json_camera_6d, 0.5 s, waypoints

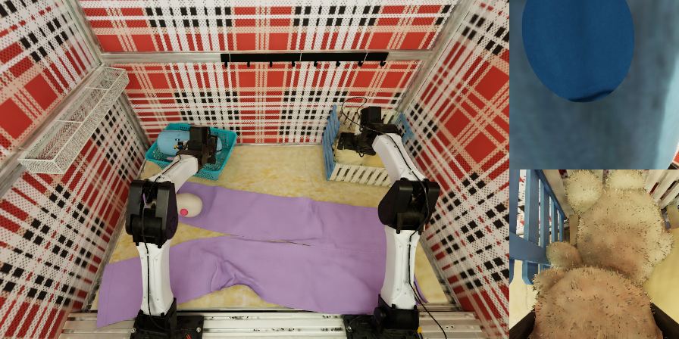R 404 -95 918, 9 7 99, 98 19 -10, 89. L -179 -98 931, 8 -27 96, 13 -95 -28, 67. Camera 797, 0 -64 -77
{"right": {"position": [0.404, -0.095, 0.918], "rotation": [0.200, -0.978, 0.051, 0.976, 0.195, -0.100], "gripper": 0.089}, "left": {"position": [-0.179, -0.098, 0.931], "rotation": [-0.988, -0.146, 0.043, 0.129, -0.951, -0.280], "gripper": 0.067}}

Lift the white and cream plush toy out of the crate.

{"right": {"position": [0.404, -0.087, 0.931], "rotation": [0.207, -0.976, 0.072, 0.974, 0.199, -0.105], "gripper": 0.089}, "left": {"position": [-0.181, -0.128, 0.889], "rotation": [-0.988, -0.147, 0.037, 0.124, -0.925, -0.358], "gripper": 0.026}}
